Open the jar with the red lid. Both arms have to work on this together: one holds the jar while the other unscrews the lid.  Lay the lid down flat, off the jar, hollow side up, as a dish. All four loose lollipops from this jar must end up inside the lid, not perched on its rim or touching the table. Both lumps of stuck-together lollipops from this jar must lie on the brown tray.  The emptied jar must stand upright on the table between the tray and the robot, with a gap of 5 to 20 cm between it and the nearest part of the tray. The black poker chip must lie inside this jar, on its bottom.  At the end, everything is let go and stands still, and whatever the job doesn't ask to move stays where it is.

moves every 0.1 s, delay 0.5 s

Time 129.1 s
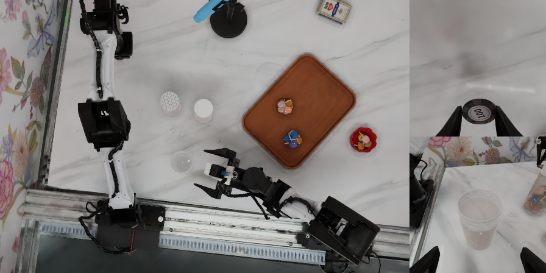C584 R498815261409533526528500596093 L439823344500600500600500501038

R467515509503500506500
R464510509503500508500
R465505509503500508500
R472498508503500507500
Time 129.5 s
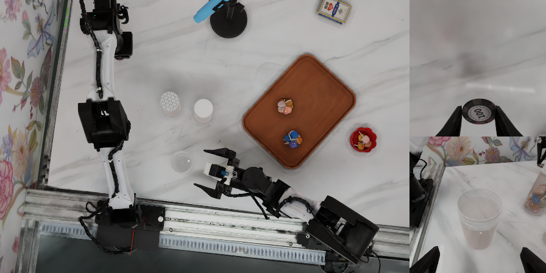C584 R497817262409534526527500596093 L439823344500600500600500501038

R478496507502501505500 L500500500500500500490
R487495503502501503500 L500500500500500500504
R493496501
R497498500501500501460
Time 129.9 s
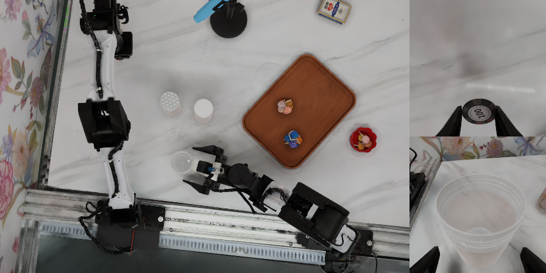C584 R488826264409532525527500596093 L439823344500600500600500501038

R498499500500500501460
R498499499500500501460 L500500500500500500490
R498499499500500501460
R499499499500500501460 L500500500500500500504
